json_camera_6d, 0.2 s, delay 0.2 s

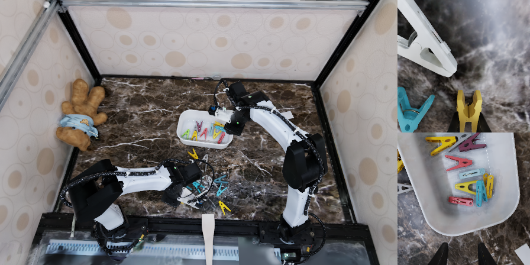R 129 -17 970, -17 32 93, 40 -84 36, 35. L -90 257 944, -2 51 86, -40 78 -47, 16. Camera 961, 0 -50 -87
{"right": {"position": [0.129, -0.017, 0.970], "rotation": [-0.900, -0.436, -0.018, 0.401, -0.842, 0.362], "gripper": 0.035}, "left": {"position": [-0.090, 0.257, 0.944], "rotation": [0.914, 0.358, -0.188, -0.404, 0.783, -0.473], "gripper": 0.016}}

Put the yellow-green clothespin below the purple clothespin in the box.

{"right": {"position": [0.145, 0.105, 0.920], "rotation": [-0.693, -0.691, 0.206, 0.714, -0.617, 0.331], "gripper": 0.046}, "left": {"position": [-0.098, 0.184, 0.909], "rotation": [0.935, 0.308, -0.178, -0.356, 0.821, -0.447], "gripper": 0.000}}
